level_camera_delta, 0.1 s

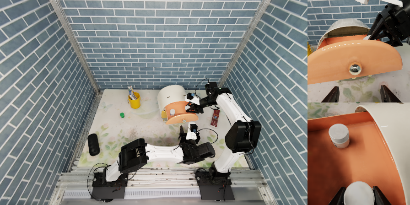R 231 662 502, -71 69 14, 14 -6 99, 34. L 200 667 362, 0 15 99, 100 3 0, 55. Camera 881, 1 77 64, 100 -1 0

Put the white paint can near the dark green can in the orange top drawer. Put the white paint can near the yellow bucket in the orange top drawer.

R500500500500500500513 L500500500500500500501
